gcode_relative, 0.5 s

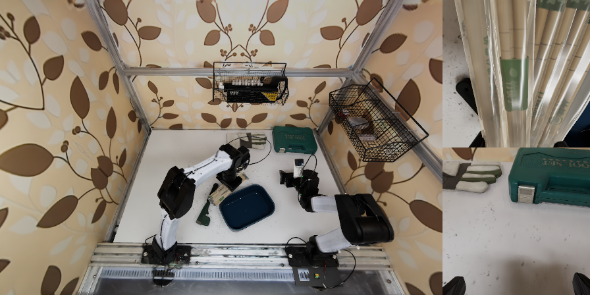R 373 -280 72, 90 8 -43, 9 -100 0, 90. L 272 43 102, -1 2 -100, -70 -72 -1, 49. Camera -135 67 883, 64 1 -77, 1 -100 -1

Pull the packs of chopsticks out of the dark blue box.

T2 G91 G1 X35.9 Y49.2 Z0.3 A-0.1 B0.0 C9.2 S43.9
